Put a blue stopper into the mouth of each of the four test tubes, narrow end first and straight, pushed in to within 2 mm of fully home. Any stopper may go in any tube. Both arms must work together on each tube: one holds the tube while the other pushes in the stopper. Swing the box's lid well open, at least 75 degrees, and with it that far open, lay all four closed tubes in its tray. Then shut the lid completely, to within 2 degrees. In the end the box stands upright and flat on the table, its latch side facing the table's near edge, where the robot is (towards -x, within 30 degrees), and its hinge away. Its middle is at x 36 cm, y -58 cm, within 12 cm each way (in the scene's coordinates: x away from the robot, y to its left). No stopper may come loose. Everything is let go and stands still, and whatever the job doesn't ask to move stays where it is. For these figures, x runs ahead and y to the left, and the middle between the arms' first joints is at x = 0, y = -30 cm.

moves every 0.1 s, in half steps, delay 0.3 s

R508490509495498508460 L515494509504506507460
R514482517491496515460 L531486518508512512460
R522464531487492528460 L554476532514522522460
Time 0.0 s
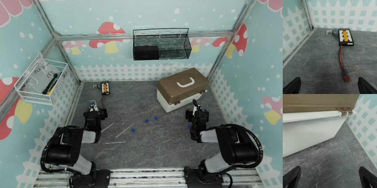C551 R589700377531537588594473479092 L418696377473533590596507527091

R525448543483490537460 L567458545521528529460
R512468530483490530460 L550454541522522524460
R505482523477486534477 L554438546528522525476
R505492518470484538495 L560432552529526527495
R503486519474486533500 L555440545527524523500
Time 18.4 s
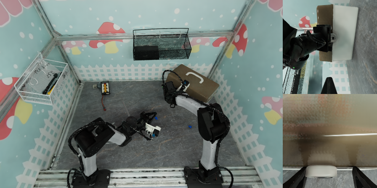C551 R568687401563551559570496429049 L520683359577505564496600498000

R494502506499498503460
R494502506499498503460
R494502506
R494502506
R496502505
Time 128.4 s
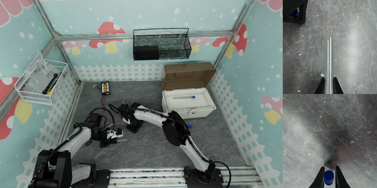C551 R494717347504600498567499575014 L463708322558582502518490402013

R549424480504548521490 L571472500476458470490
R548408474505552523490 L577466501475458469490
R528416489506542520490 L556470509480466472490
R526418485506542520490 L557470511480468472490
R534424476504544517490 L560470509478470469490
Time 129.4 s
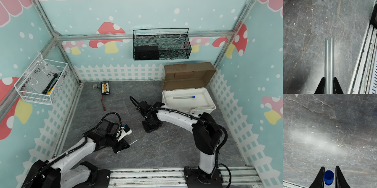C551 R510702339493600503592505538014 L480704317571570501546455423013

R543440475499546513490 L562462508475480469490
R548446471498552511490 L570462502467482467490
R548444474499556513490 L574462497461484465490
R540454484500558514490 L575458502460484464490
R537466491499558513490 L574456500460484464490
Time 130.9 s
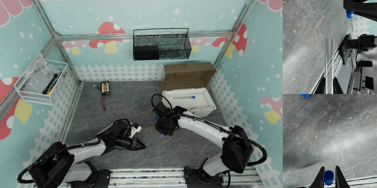C551 R525696336484598509584519449014 L503700313588546490542414471013

R488484500506514506490 L509484506506502494490
R488482496507508503490 L506488506
R488482493507506503490 L502494503
R490484495507506503490
R492484495507506503490 L498504501
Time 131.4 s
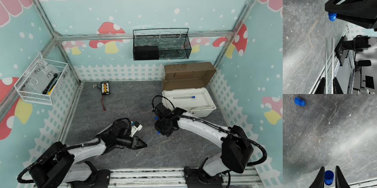C551 R523698336482598512575522437014 L505696314591542491537413467013

R497484499507504503490 L498504501
R501484502506504501490 L498504501
R503482505506502501490
R503482505506502501490
R503482505506502501490
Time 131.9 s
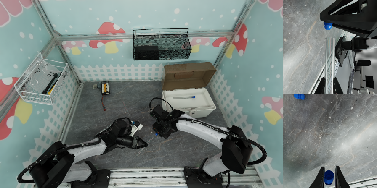C551 R521698334482598512573522436014 L505696315591541491536413467013

R503482505506502501490
R502482503
R501482502
R499484503
R499488503
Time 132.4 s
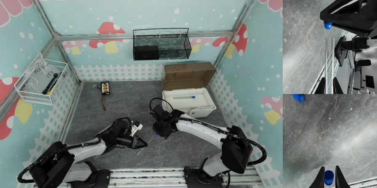C551 R521698335482598514573522435014 L505696315591541491536413467013

R498492501
R497494502
R497494502
R497496502
hold
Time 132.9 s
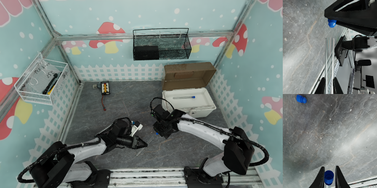C551 R522696335482597515573523435014 L505696314590542491537413467013

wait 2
R493502497
R490504495
R486506493
R486506493
R486506493
R488506496
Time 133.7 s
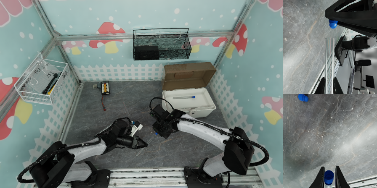C551 R520695334481597515573524436014 L505696314590542491537413467013

R491506501
R495506503
R496508505
R497508502
R497508502
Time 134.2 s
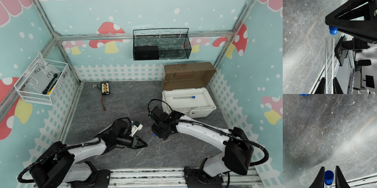C551 R519695332481597515573524436014 L505696314590542491537413467013

R497508502
R497508502
R498508501
R498504501
hold
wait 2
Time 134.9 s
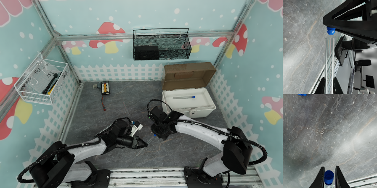C551 R518696332482597515573523435014 L505696314590542491537413467013

hold
R499502498
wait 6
R497500495
R495500492
R490500488
R489500486
R486498485
R484498486
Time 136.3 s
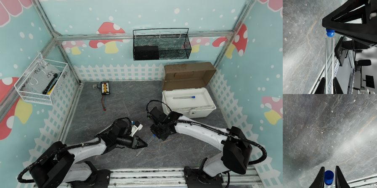C551 R518696332483597515573523436014 L505696314590542491537413467013

R489498490
R487496491
R490496492496498505490
R490496492496498505490
R488496493496498505490
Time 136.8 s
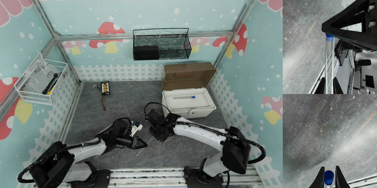C551 R517697330484597516573523435014 L505696314590542490537413467013

R488496493496498505490
R490496492496498505490
R491496494498498504490
R491496494498498504490
R491496494
R492496495
R491496497
R491496497
R491496497
R492496498
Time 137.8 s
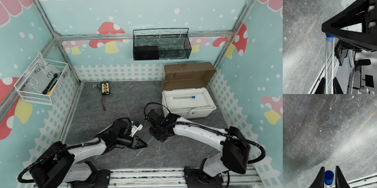C551 R517697330484597516573522435014 L505696314590542490536413467013

R492496498
R492498498
R492498498
R492498498
R493498500
R493498500
R493498500
R493498500
R493498500
R494498502
R500498504
R500498504
R500498504
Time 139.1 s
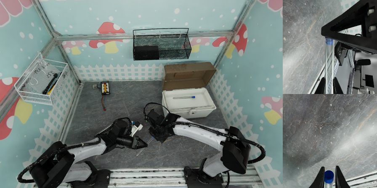C551 R516696329483597514573522435014 L505696314591541490536413467013

R500498504
R500498504
R500498504
R500498504
R500498504
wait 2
R487496491499496506490 L504490514508496497490
R474494478494492509490 L508478528513494494490
R463492469490490514490 L512468540520490490490
R451490458487486518490 L517456553526488488490
R451490458487486518490 L516456551526488488490
R451490458487486518490 L518456550526488488490
R463492469490490514490 L515468538518492491490
R473494477492492510490 L513478527513494494490
R474494478492494510490 L512480526513494494490
R481496486493496507490 L509486518508496497490
R488496489496498505490 L506492510505498497490
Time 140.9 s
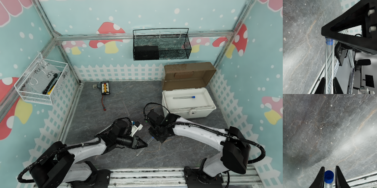C551 R516696329484597515573522436014 L505696314591541490536413467013

R491498494498498504490 L506496506502500499490
R496498498498500501490 L504498502500500500490
R496498498 L503500501
R500498500 L501502497497500502490
R504500502500502500490 L500506496495502503490
R500498500 L500502500497500502490
R495498496498500501490 L502500503500498500490
R496498498
R496498498
R496498498
R496498498
R496498498
R496498498
R496500498
R495500496
R495500496
R496500498
R496500498
R496500498
R495500496
R496500498 L502500503498500501526
R496500498 L502500503498498501526
L501500502498500501521
R534518502500506486490 L498502497
R550524504499508479490 L497504492
R550524504500506478490 L497504492495502503500
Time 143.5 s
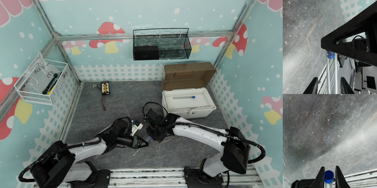C551 R508693328472595514572530438014 L505695316591541493536414465038

R543522501500504481490 L498506489495502503500
R534518502502504484490 L497506492
R521510503501502490490 L482496495
R509504503 L469488496
L448474497
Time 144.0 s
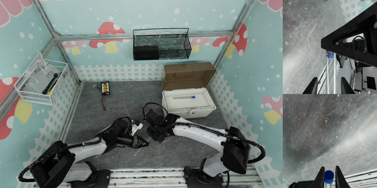C551 R513696328479597514573525436014 L505696316591542492537414466038

L435466499
R516490514500504500490 L448478507503500505495
R536482527500510500490 L465494513501496513495
R556472540502514499490 L477508524501490521500
R565460542503514501490 L476514537502484525500
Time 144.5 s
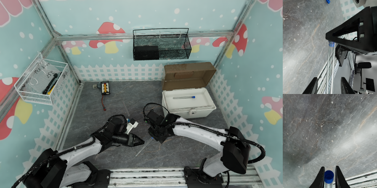C551 R515696329482597514573523435014 L497691318591542496539414468037

R560454538507512503490 L474516545503478527500
R561450539507512503490 L473520551504476528500
R559450543507510503490 L471522552505474530500
R559448548506510501490 L472520556506474532500
R559446550507510503490 L471520559506472532500
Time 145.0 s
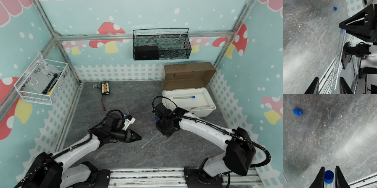C551 R528693337487598516564521426014 L494691324585552502550419471034

R556446550507508503490 L470518560506472532500
R556448550507508503490 L467520559504470533500
R554450551507506503490 L466518558504470533500
R552454555506506501490 L466518558504468533500
R550460556504506502490 L466518558504468533500
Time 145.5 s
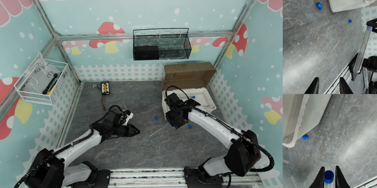C551 R544685349491598520553521418014 L490692335573566517569431477034

R548464557501504502490 L467518557503468531500
R548466557501504502490 L466518558503468531500
R545464559502504503490 L466516555503470531500
R545468559502504503490 L466514555504470533500
R548472560502506503490 L466514555504470533500
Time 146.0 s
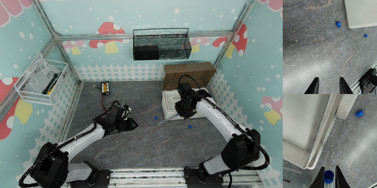C551 R556680360495597522546522414014 L487694345559576529581442487034

R548476560502508503490 L465514553504468533500
R549480561504510502490 L464516552504468533500
R549484561505510504490 L462514553504468533500
R552486562505512504490 L462512553504468533500
R553490564506514501490 L460512552504468533500
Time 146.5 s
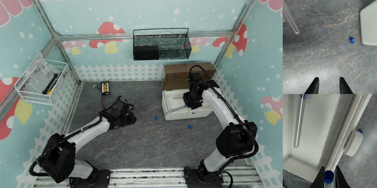C551 R570676374499597523536522409014 L483695356538584539591459500034

R554494565506516501490 L460512549506468534500
R553498564506516501490 L459512548506468534500
R557506563507518500490 L459512550504466536500
R560512564507520500490 L456512554505464537500
R549512559509518499490 L456512547504468536500
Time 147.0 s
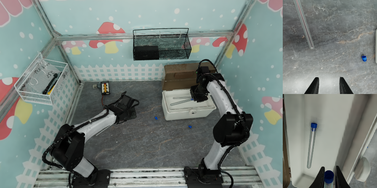C551 R582677384502597523526522406014 L480696366519587546595472513034

R532528546509512499490 L452512547505466537500
R514538534509508499490 L450510544505466537500
R505540526509504499490 L455508541504470536500
R501534521507504500490 L459522524502476529500
R500522522510502501490 L462530510502482525500
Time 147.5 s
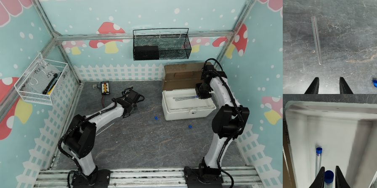C551 R591683391505597522517521404014 L476697377497587549595487528034

R500514522510502501490 L466536503501486521500
R499512517508502502490 L471534502501488516500
R499506517508502502490 L475532502501490513500
R498506516508502502490 L478532502501490513500
R499502513506502501490 L477528501501492513500
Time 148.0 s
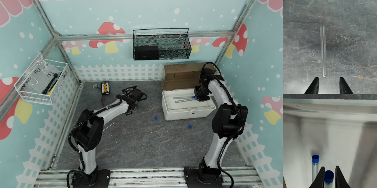C551 R591689392506597523517522404014 L473701381485586550593496536034

R499506513506502501490 L476524496500492514500
R499508513506502501490 L478518495500494512500
R499512513506502501490 L477516494500494512500
R498510511 L478516495500494512500
R498504511506502501490 L477518494499494513500
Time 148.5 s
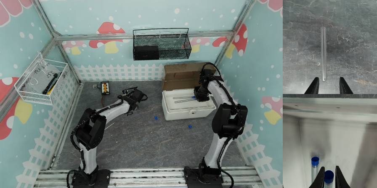C551 R592690392506597523517522404014 L473703382483585550593496538034

R499500513506502501490 L481516493498496511500
R498500511506500501490 L486514493497496507500
R498498511 L491508494
R498498511 L495502496
R498498508
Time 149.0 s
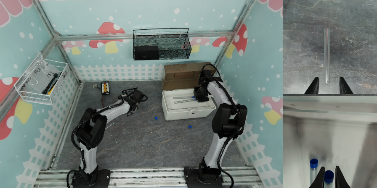C551 R592691392506597524516522404014 L471704382478584550592500540034

R497500507
R498500504
hold
hold
hold
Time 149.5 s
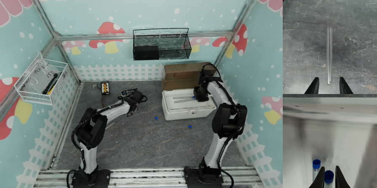C551 R592691394506596526516524404014 L470705381477584549592501540034

hold
R497500499501500502514
R497500499501500502512
R497500499500500500510
hold
hold
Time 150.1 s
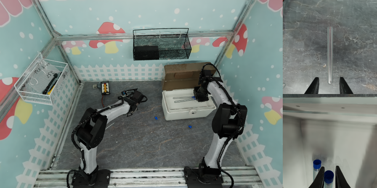C551 R591692394505597526516524404025 L470705381477584549592502540034

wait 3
R503470501
R503444501
R510408486502496496508
R516392466501490494508
R525416432499484491500
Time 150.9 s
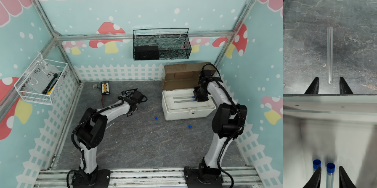C551 R591687395505596527516526405027 L470705381477584549592502540034

R534428412501480487500
R537440402504476483500
R525462432501480487500
R522484434501480487500
R519498430501480487500
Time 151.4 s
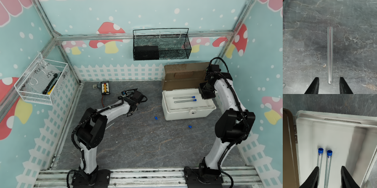C551 R596673383507595530524528407032 L470705381477584549592501540034

R524502411501480487500
R521484444507484488500
R520482449511482488500
R518494443510480486500
R519506422506480487500
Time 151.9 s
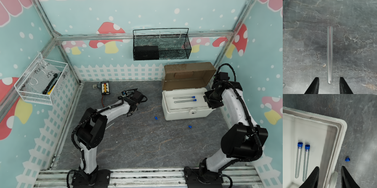C551 R599673369509595529532525409032 L470705381477584549592501540034

R515494445508484490500
R504502455512478485507
R493520452513472482507
R485534440510470482500
R476536459514466477500
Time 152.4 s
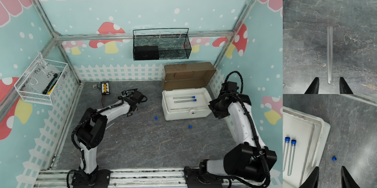C551 R601673356512593534541526413035 L470705381477584549592501540034

R466540484517464475500
R463546498514466474500
R460548512516468473500
R459544521519472474500
R455548526520472473500
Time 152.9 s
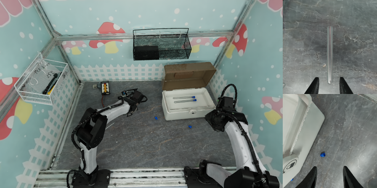C551 R594685344513591538559524423039 L470705381477584549592501540034

R474524526519482481500
R473524529520486480500
R473522532521486482500
R462534527519482481500
R470528524516486485500
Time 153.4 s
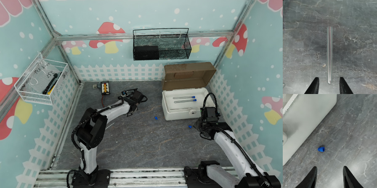C551 R584697345517587546576518438039 L470705381477584549592501540034

R487522528517494489500
R498520527515498493500
R505518526513502494500
R502514522511500495500
R504510521509500496500
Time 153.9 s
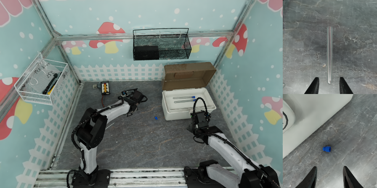C551 R579705347518584551582516445039 L470705381477584549592501540034

R502510518509498496500
R504512517507498496500
R504514514507498496500
R504510514507498496500
R502504511507498496500
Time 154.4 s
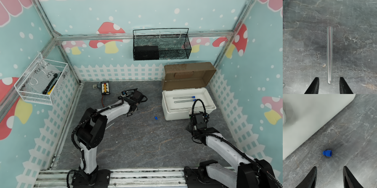C551 R579708348518583553582516446039 L470705381477584549592501540034

R502498511507498496500
R504496509504498495500
R506498506
R505498504
R505498504
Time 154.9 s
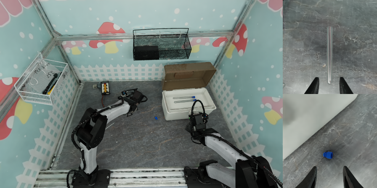C551 R579709349518582554583517446039 L470705381477584549592501540034

R504498502
hold
hold
hold
hold
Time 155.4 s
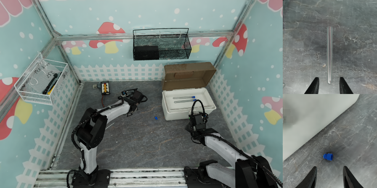C551 R579709350519581555583516447039 L470705381477584549592501540034

R497518514500506500500
R492536529501512502500
R494546532501514502500
R492540531507514503500
R491524527512510504500
R491518520510506505500
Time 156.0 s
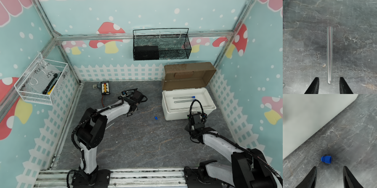C551 R580716352523583551582512444039 L470705381477584549592501540034

R494514513509504503500
R496512512508504505500
R495510508505504504500
R496512500
R496512493498502504461
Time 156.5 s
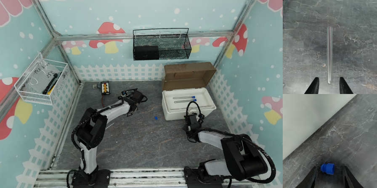C551 R579720355524581554580514442039 L470705381477584549592501540034

R495512492495502503461
R495510492496502505480
R495510492496500505480
R495510492495500503480
R495510492
